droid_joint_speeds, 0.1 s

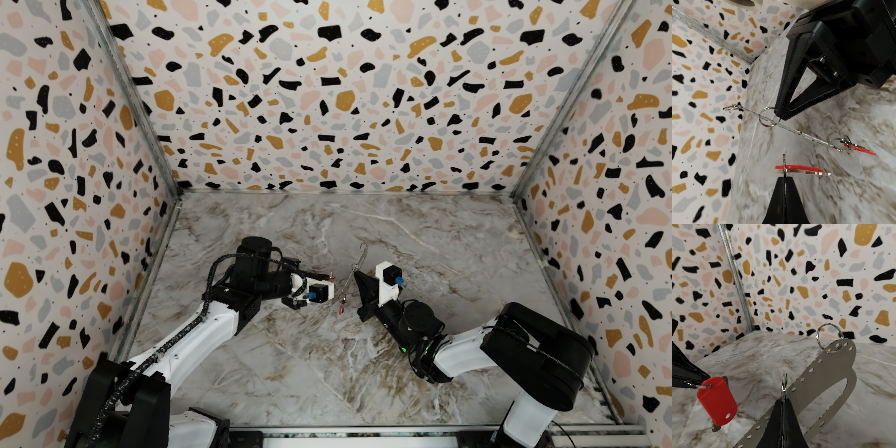R joints 48 102 29 75 14 10, 321 1 164, 82 57 4, 57 -80 -18, 2. L joints -20 75 43 0 42 73, 305 83 184, 38 -83 -40, -72 1 -70, 2. Camera -115 75 875, 64 -2 -77, -1 -100 2

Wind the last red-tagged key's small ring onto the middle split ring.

[0.00, -0.03, 0.06, 0.19, 0.00, -0.10, 1.00, -0.05, 0.01, 0.36, -0.33, -0.04, -0.05, 1.00]
